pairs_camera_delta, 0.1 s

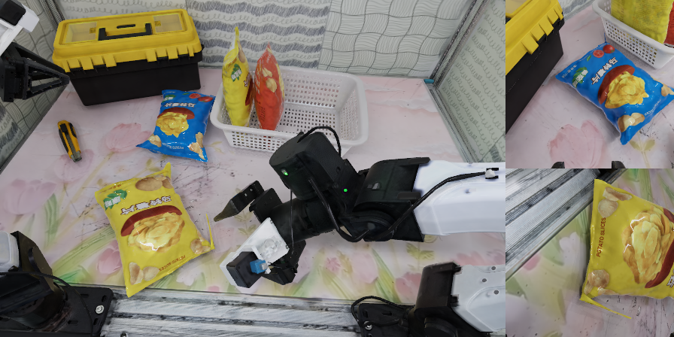R -22 117 478, -74 41 53, -52 -85 -7, 93. L -355 -170 548, 64 -12 76, 64 64 -43, 30. Camera 556, 2 -63 -77

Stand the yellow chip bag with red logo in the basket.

R: position x=-17 y=-10 z=-8 rotation rx=+3.2 ry=-2.1 rz=+1.2 grip=+1 | L: position x=+2 y=+19 z=+7 rotation rx=-2.4 ry=+5.3 rz=-1.2 grip=+1
